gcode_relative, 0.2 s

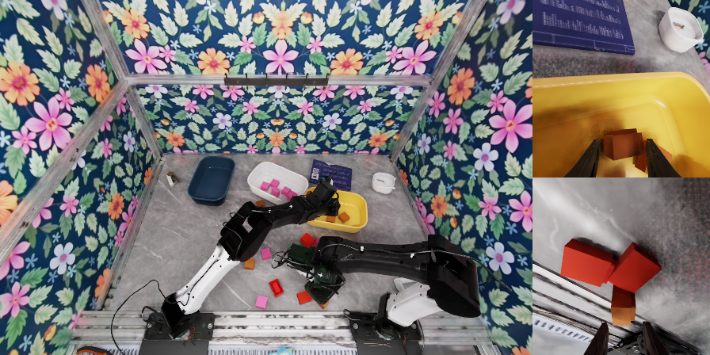R 74 -126 57, -13 -11 -99, 65 -76 0, 32. L 416 -218 45, 48 -61 -62, -42 -79 45, 45. Camera -152 50 875, 65 0 -76, 0 -100 0

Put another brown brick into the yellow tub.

T1 G91 G1 X-1.3 Y-1.2 Z-16.3 A0.0 B0.0 C0.0 S30.5
T2 G91 G1 X-1.1 Y0.9 Z22.7 A0.1 B0.1 C-0.4 S45.4
